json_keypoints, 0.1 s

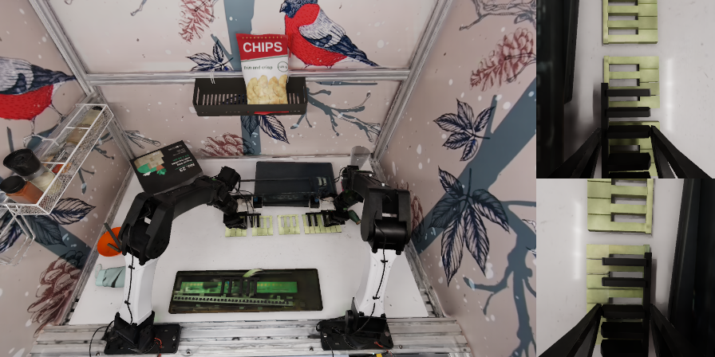R 389 -280 29, 2 39 -92, 100 3 3, 57. L 379 32 37, 2 -44 -90, -100 -2 -1, 57. Camera -131 -52 874, 65 -1 -76, -2 -100 0
{"right": {"points": [386.8, -327.3, 139.0, 350.1, -280.9, 27.7, 427.3, -279.0, 29.8]}, "left": {"points": [377.1, 84.6, 145.2, 340.6, 31.4, 36.9, 417.7, 33.1, 37.6]}}

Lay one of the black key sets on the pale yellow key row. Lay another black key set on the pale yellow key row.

{"right": {"points": [383.9, -326.5, 132.5, 348.4, -277.4, 23.7, 414.8, -275.2, 23.4]}, "left": {"points": [373.5, 84.9, 132.0, 340.0, 34.3, 23.3, 406.4, 36.3, 22.1]}}
